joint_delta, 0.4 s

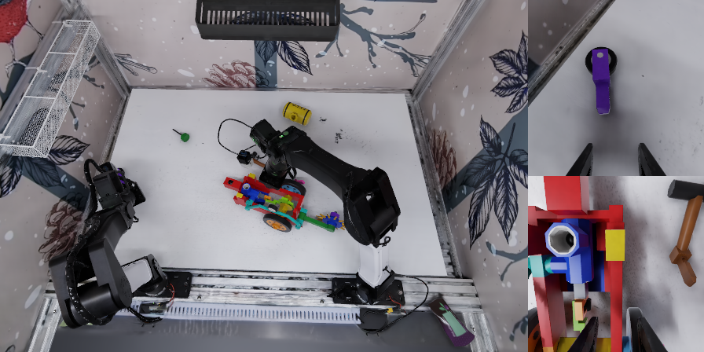R joints 42 114 95 -63 -3 -27, 299 -21 90, 7 15 -99, 93 -37 1, 34. L joints 24 69 22 0 -2 -5, 270 435 47, 60 33 -73, 50 -87 2, 37. Camera -100 -22 908, 45 3 -89, 4 -100 -1

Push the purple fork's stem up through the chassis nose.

R500500500500500500501 L504527520523463479501
